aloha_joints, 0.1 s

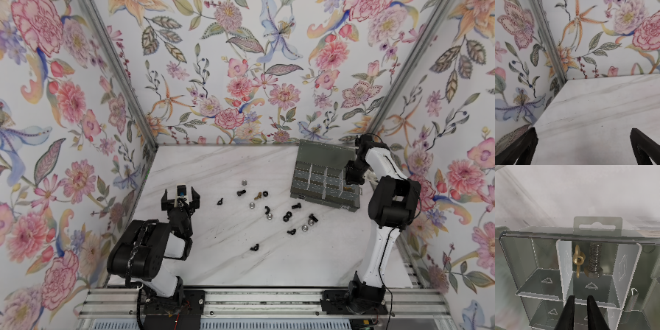R joints -10 126 109 -64 1 95, 454 -393 83, 14 -3 -99, -95 27 -14, 13. L joints -7 91 11 77 -23 12, 361 329 143, 96 29 -5, 27 -94 -23, 95. Camera -126 57 890, 64 0 -77, 0 -100 0
[-0.117, 1.596, 0.199, 1.345, -0.402, 0.209, 1.00, -0.180, 2.204, 1.903, -1.121, 0.010, 1.652, 0.14]

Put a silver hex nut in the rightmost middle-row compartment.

[-0.117, 1.596, 0.199, 1.345, -0.402, 0.209, 1.00, -0.140, 2.108, 1.894, -1.215, 0.026, 1.544, 0.18]
